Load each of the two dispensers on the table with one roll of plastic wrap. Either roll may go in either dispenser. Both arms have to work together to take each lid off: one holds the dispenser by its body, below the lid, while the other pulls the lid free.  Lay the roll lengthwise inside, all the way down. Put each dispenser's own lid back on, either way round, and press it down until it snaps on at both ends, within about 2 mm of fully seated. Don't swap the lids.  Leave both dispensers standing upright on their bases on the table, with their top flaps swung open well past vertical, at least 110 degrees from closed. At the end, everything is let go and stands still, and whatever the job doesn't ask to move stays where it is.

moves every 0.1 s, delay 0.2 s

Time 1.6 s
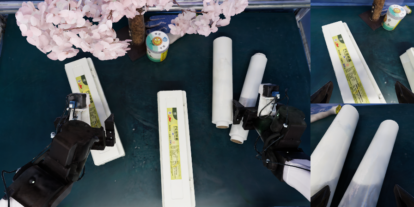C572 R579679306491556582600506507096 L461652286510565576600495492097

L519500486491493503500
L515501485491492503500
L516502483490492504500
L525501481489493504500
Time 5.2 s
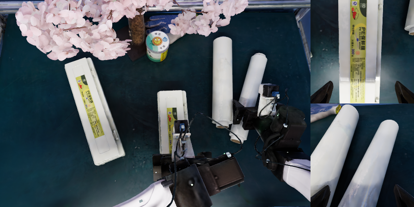C572 R579679306491556582600506507096 L518660259501593538600497503097

hold
hold
hold
hold
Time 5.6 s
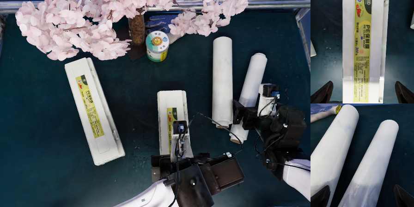C572 R579679306491556582600506507096 L516661258498593536600500504097

hold
L500504501501501500500
L500508500
L500517500501502500500
L499524499
L500520500
L502515502
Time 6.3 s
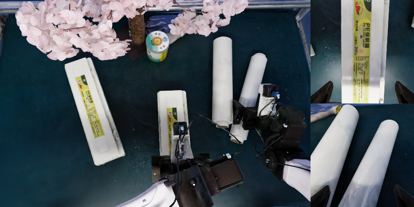C572 R579679306491556582600506507096 L516663258498593536600501504097

L504513503502502498500
L501515502
L500515502
L501510502
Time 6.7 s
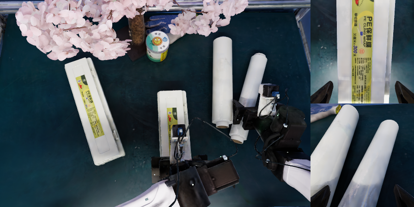C572 R579679306491556582600506507096 L516668258498593536600500504097

L501510502
L500511502
L499514501
L499513501
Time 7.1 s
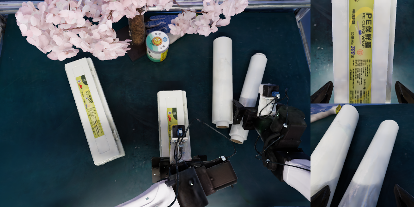C572 R579679306491556582600506507096 L517670258500593537600499503097

L499512501
L499509501
L498507501
L498506501
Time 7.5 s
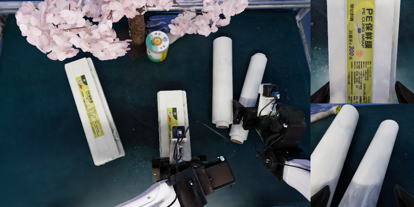C572 R579679306491556582600506507096 L517672258500593537600499503097

L498506501
L498506501
L498506501
L498505501
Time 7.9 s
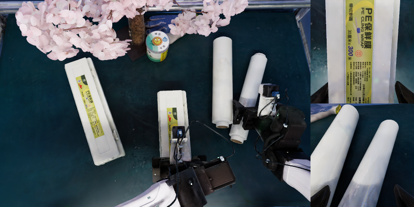C572 R579679306491556582600506507096 L517673258500593537600499503097

L499503501
hold
hold
hold
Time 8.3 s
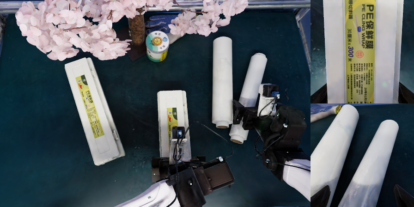C572 R579679306491556582600506507096 L517674258499593537600500502097

hold
hold
L499500500499500500460
L499500500499500500460
L499500499499500500460
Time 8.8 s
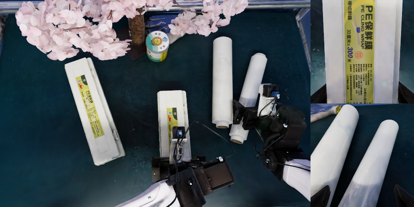C572 R579679306491556582600506507096 L517674258499593538600500502092

L500500499499500500460
L500500499499500500460
L500496500
L500492500
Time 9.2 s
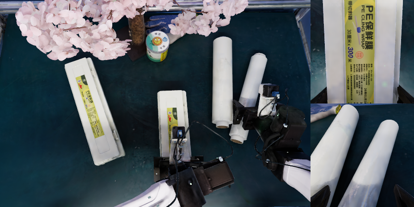C572 R579679306491556582600506507096 L517674258499593538600500502086

R500490494 L501487507499498500490
R500480488 L501482515499496500490
R496473476500502500500 L503483526500493499490
R493473467499504499500 L502485533501491498490
R491481459496506499500 L502488536501490498490
R489494455493508499500 L502491530501492498490
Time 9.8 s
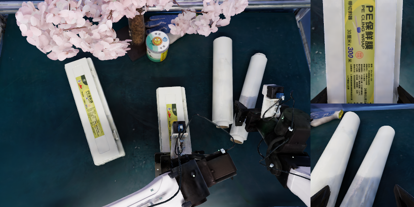C572 R579672302491554584600506507096 L517672262497593536600501505086

R490503452492511499500 L503493525501493498490
R492508450491513499500 L503493520502494498490
R499510463492513499500 L504492515502496498490
R502507464493514498500 L502494510502496498490
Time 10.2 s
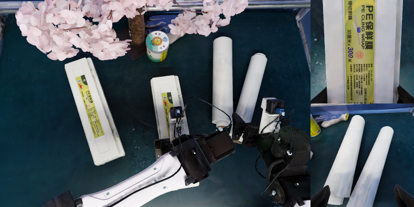C572 R572666289494555583600505504096 L517673271494593535599502513086

R501507461493516498500 L501495507501497498490
R496504454494515497500 L501497505501497498490
R503503464496515497500 L501497505501497498490
R508503465496515497500 L501499505501497498490
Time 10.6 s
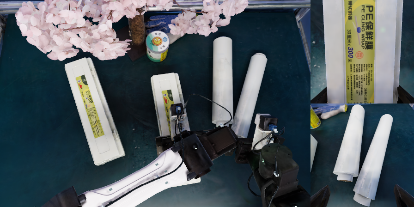C572 R567666278499559581600504498096 L518673273493593536599502514086

R507498464498514497500 L501500505501497498490
R499493459500511497500 L500501505501498498490
R503488471502511498500 L500500505501498498490
R505486473505507499500 L500501504
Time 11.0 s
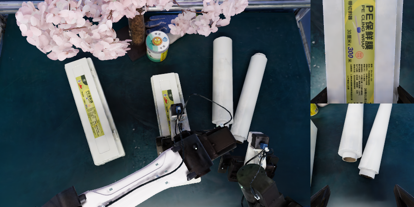C572 R563669265504564577600501494096 L518673273494593536599501514086

R503487472507501499500 L499500503
R500487477507498499500 L499500503
R500485482509495500500 L499500503
R501483486511493501500 L499500503
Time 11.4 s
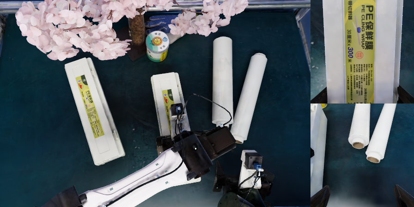C572 R558669255500564577600500501096 L518674273494593537599501514086

R490485481511485501500 L499500503
R485488479511483500500 L499500503
R482495481509487499500 L499500503
R479499482508492499500 L499500502
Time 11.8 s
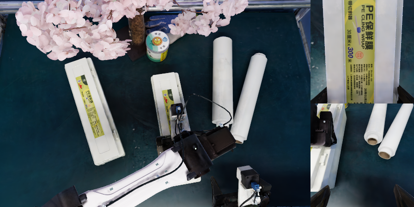C572 R552667247484559579598502519096 L518674273494593537599501514086

R487497492506498501500 L499500502
R482500494507502505500 L499500502
R474502495507504508500 L499499502
R477500497507503507500 L499500502
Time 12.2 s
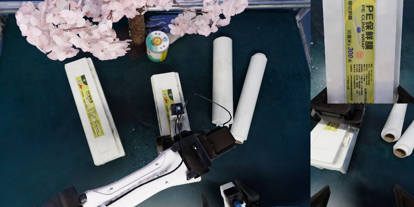C572 R546670240477558578594495532096 L518674273494593537599501514086

R473504499510504508500
R468503501513505513500
R472502502513505510500
R473503503514505510500
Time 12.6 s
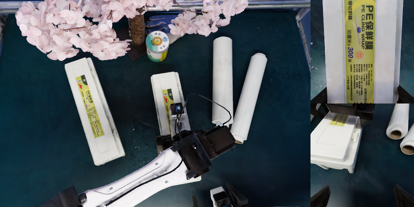C572 R540675238479554581596494529096 L518674274494593537599500515086

R471497503513505514500
R472498503514504512500
R477497504514504511500
R484492504511502510500
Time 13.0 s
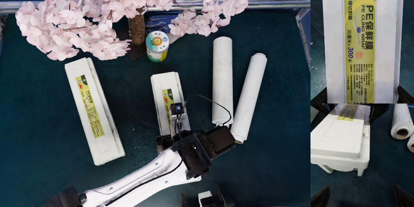C572 R534681238483546587597492523096 L518674274494593537599500515086

R486491503511502508500
R488491503510502506500
R489494503510502504500
R490494504510501503500
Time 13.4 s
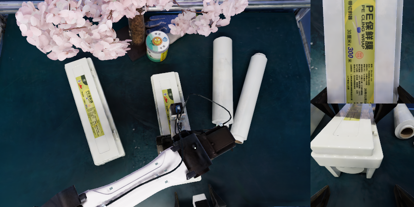C572 R529683238483539591598497519096 L518674274494593537599500515086

R492493504510501503500
R492493504510501502500
R492492503509501502500
R494491503508500502500
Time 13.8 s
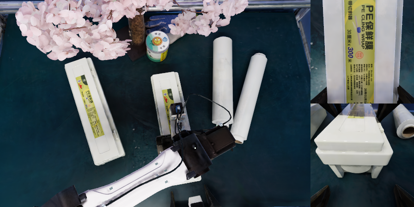C572 R527685238485535592598498517096 L518674274494593537599500515086

R497489503507499501500
R499489503507499500500
R500489503507499499500
R500489503507499499500
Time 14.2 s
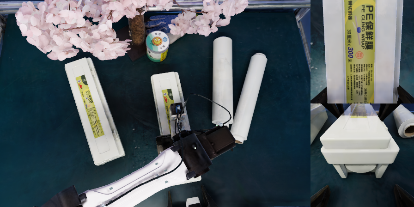C572 R525686238485533593599501516096 L518674274494593537599500515086

R500490504506499498500
R500491503505499498500
R500494502504499498500
R500496501503500498500
